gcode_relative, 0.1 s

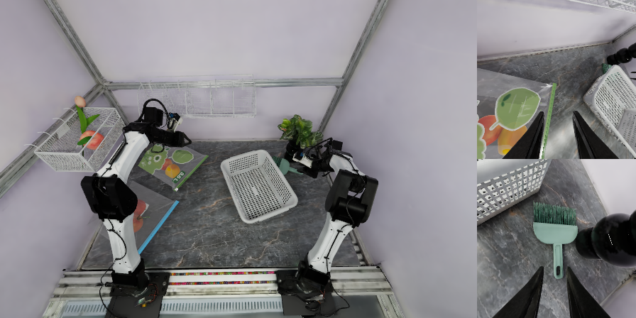R 471 -387 79, 46 46 -76, 86 -42 27, 35. L 538 187 211, 49 -48 -73, -35 -87 33, 38. Camera -52 -61 791, 64 -1 -77, -2 -100 0

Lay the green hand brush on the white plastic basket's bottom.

T1 G91 G1 X7.6 Y0.5 Z-8.9 A1.0 B0.8 C0.6 S35.3
T2 G91 G1 X0.0 Y0.0 Z0.0 A0.0 B0.0 C0.0 S38.3
